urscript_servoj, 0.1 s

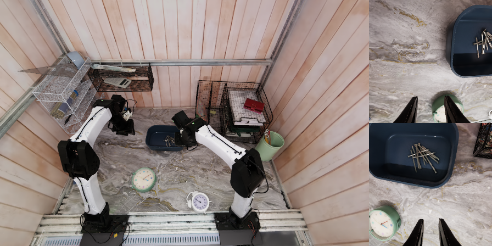R joints 37 101 90 -56 1 35, 332 -53 165, 31 22 -93, 8 -98 -21, 19. L joints -7 115 110 -78 9 -5, 405 231 161, 11 -17 -98, -5 -98 17, 35. Camera -119 -63 882, 63 -1 -77, -2 -100 -1
servoj([0.6539, 1.7669, 1.5732, -0.9825, 0.0193, 0.6035]) # right
rq_move(199) # right
servoj([-0.1139, 1.9988, 1.9169, -1.3528, 0.1639, -0.0870]) # left
rq_move(154) # left

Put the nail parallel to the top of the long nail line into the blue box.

halt
